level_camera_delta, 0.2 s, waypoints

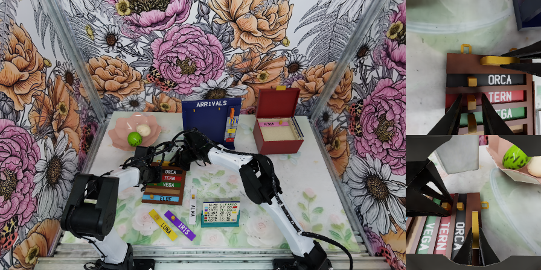R -125 853 557, -78 63 5, 7 0 100, 10. L -186 860 497, 17 87 46, 99 -15 -7, 29. Camera 887, 1 76 65, 100 -2 0

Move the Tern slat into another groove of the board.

R500500503499506499490 L499501499500502500501
